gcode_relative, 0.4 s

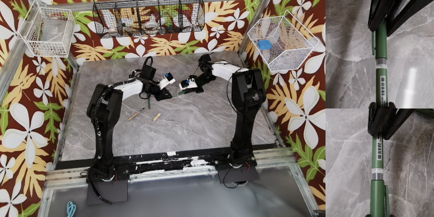R 392 -123 74, 3 65 -76, 93 26 27, 17. L 368 -30 76, 1 -76 -65, -92 -27 29, 10. Camera -169 43 857, 51 -3 -86, -9 -100 -2

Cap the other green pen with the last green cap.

T1 G91 G1 X-5.2 Y9.5 Z2.7 A1.4 B0.6 C1.3 S0.0
T2 G91 G1 X1.0 Y-6.1 Z6.1 A-1.2 B-1.1 C-0.9 S0.0
